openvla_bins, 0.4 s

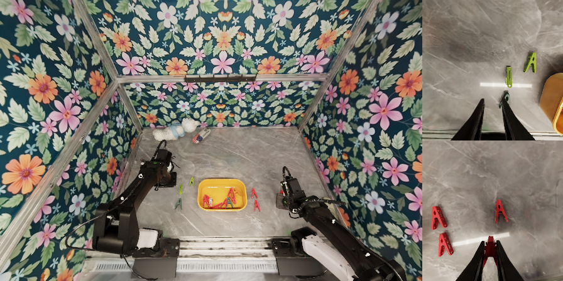R 352 297 832, 9 26 96, 98 13 -13, 19. L -211 220 860, 1 47 88, 100 -3 1, 27. Camera 904, -1 -63 -77

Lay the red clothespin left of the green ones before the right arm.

147 135 132 128 121 116 16 128 128 128 128 128 128 75
